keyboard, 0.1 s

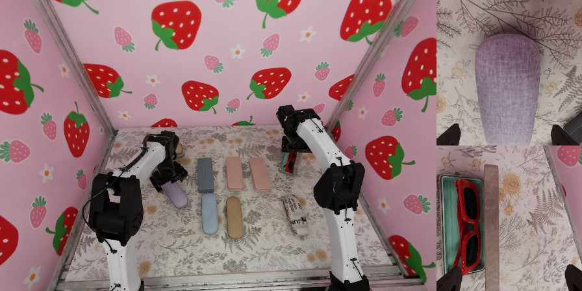R 366 671 554, 52 83 20, 82 -43 -38, 94. L -174 740 423, 0 100 -1, 80 0 59, 84. Camera 805, 1 76 65, 100 -2 0

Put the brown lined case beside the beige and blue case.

-
